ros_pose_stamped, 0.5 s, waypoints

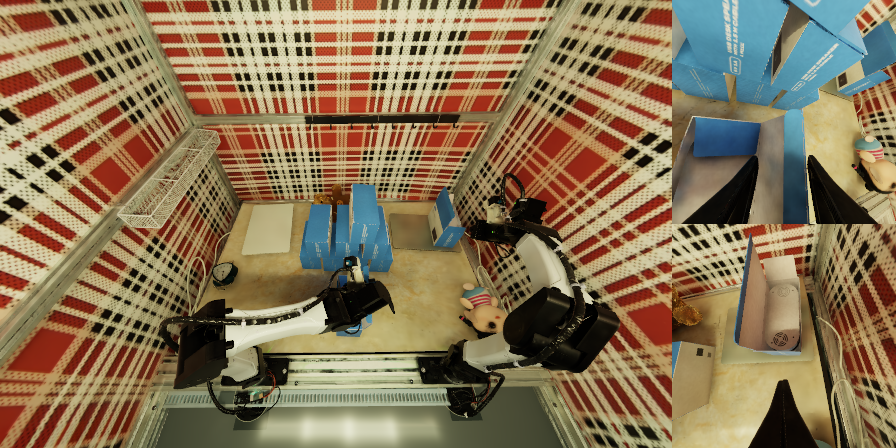R 399 -445 211, 67 2 -74, -12 -98 -14, 0. L 218 -43 161, 68 -34 -65, -3 -90 44, 51. Camera -50 53 799, 63 0 -77, -1 -100 -1
right_pose: {position: {x: 0.3993, y: -0.4448, z: 0.2113}, orientation: {x: -0.929, y: 0.081, z: -0.360, w: 0.043}}
right_gripper: {position: 0.0000}
left_pose: {position: {x: 0.2183, y: -0.0431, z: 0.1609}, orientation: {x: 0.906, y: 0.070, z: 0.359, w: 0.216}}
left_gripper: {position: 0.0506}

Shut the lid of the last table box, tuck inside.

right_pose: {position: {x: 0.3993, y: -0.4448, z: 0.2110}, orientation: {x: -0.929, y: 0.082, z: -0.359, w: 0.043}}
left_pose: {position: {x: 0.2134, y: -0.0142, z: 0.1551}, orientation: {x: 0.929, y: 0.033, z: 0.345, w: 0.129}}
left_gripper: {position: 0.0499}
